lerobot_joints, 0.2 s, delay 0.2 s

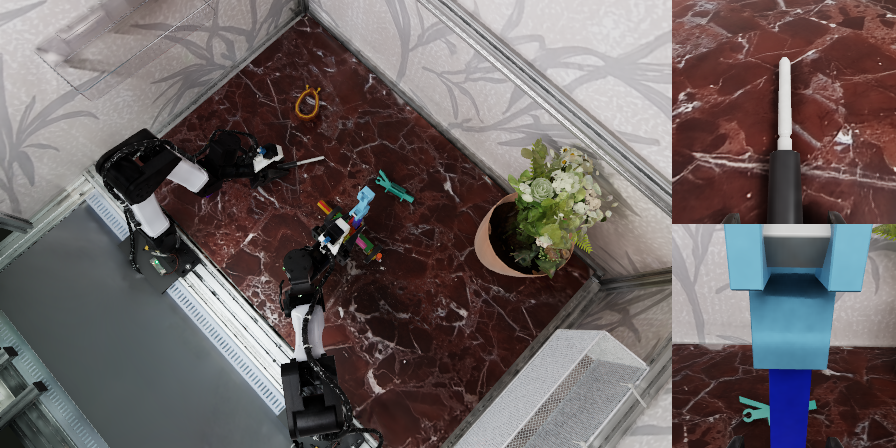R joints 55 103 47 50 53 6, 363 -25 181, 100 2 -7, 2 -100 0, 36. L joints 5 104 22 48 29 19, 363 248 13, 75 -44 -50, -50 -86 0, 39. Camera 179 -152 1166, 15 15 -98, 71 -70 0
{"right_j1.pos": 54.8, "right_j2.pos": 103.2, "right_j3.pos": 46.6, "right_j4.pos": 49.8, "right_j5.pos": 53.4, "right_j6.pos": 5.6, "right_grip.pos": 38, "left_j1.pos": 4.6, "left_j2.pos": 104.2, "left_j3.pos": 21.9, "left_j4.pos": 47.7, "left_j5.pos": 29.2, "left_j6.pos": 19.0, "left_grip.pos": 42}

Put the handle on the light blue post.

{"right_j1.pos": 54.7, "right_j2.pos": 103.2, "right_j3.pos": 46.3, "right_j4.pos": 50.3, "right_j5.pos": 53.1, "right_j6.pos": 5.9, "right_grip.pos": 0, "left_j1.pos": 4.3, "left_j2.pos": 104.2, "left_j3.pos": 21.9, "left_j4.pos": 47.8, "left_j5.pos": 29.1, "left_j6.pos": 18.9, "left_grip.pos": 0}
